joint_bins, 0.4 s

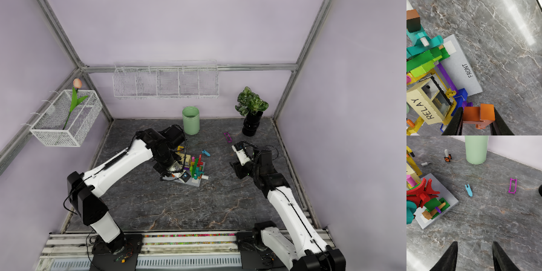R joints 8 55 42 -27 -18 -15, 291 -211 187, 68 41 -61, 52 -86 1, 44. L joints -43 99 97 -82 2 87, 243 73 189, 4 -11 -99, -76 64 -10, 28. Camera -117 -55 878, 63 -1 -77, -2 -100 0

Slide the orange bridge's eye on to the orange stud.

128 128 128 128 128 128 121 151 165 194 111 181 122 0
